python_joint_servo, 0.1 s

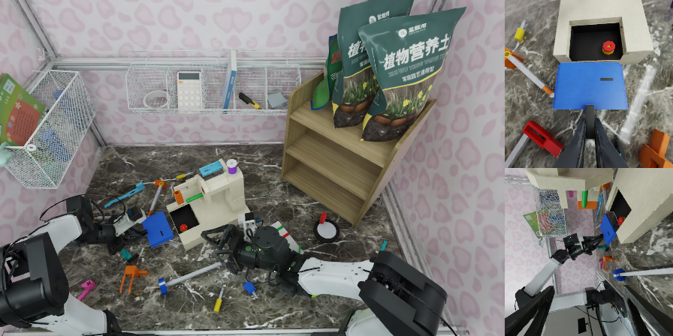R joints 53 82 31 40 -16 88, 212 55 168, 35 91 -21, -11 -18 -98, 94. L joints 22 91 48 -37 38 80, 302 309 51, 35 -53 -77, -87 -49 -6, 10. Camera -122 -55 879, 64 0 -77, -1 -100 -1
right.servo_j([0.926, 1.435, 0.533, 0.692, -0.275, 1.544])
right.gripper.move(0.094)
left.servo_j([0.375, 1.597, 0.843, -0.639, 0.665, 1.394])
left.gripper.move(0.010)

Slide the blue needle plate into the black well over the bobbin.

left.servo_j([0.373, 1.606, 0.840, -0.666, 0.707, 1.383])
left.gripper.move(0.000)
